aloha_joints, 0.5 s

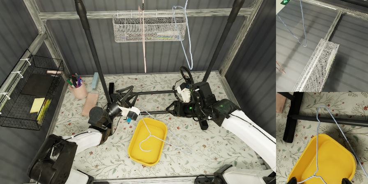R joints 27 69 64 -40 -17 31, 278 -103 234, 44 57 -69, 20 -81 -55, 45. L joints -25 83 32 74 27 65, 330 71 316, 55 -76 34, 1 -41 -91, 46. Camera -133 51 871, 64 0 -77, -3 -100 -3
[-0.428, 1.453, 0.561, 1.298, 0.477, 1.137, 0.50, 0.477, 1.212, 1.111, -0.706, -0.295, 0.540, 0.49]

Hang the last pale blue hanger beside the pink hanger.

[-0.428, 1.452, 0.561, 1.297, 0.491, 1.139, 0.51, 0.534, 1.347, 1.100, -0.715, -0.385, 0.542, 0.51]
